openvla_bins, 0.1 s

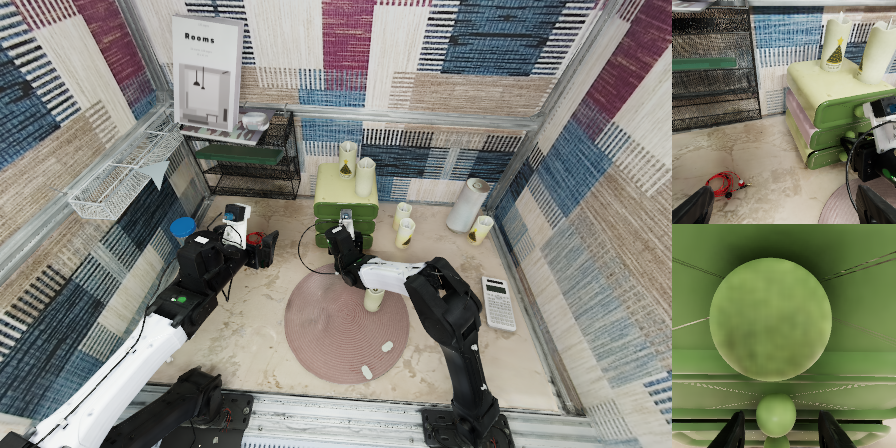R 31 25 914, 4 -46 89, 100 3 -3, 47. L -189 16 683, 32 -54 78, 95 25 -21, 86. Camera 817, 1 -66 -75

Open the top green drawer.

128 121 115 128 127 128 128 128 128 128 128 128 128 237
